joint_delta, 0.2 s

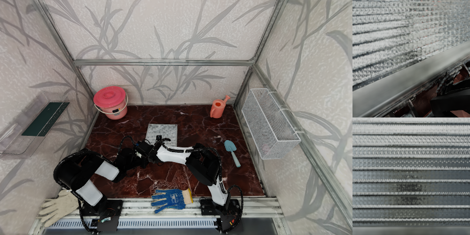R joints 60 115 80 -42 24 58, 269 22 48, 45 -3 -89, -3 -100 1, 20. L joints -30 98 16 54 21 -22, 270 74 38, 53 -72 -45, -53 -69 49, 12. Camera -123 -73 886, 64 -1 -77, -1 -100 0

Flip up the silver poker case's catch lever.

R467532576382378476480 L500502500495496499488
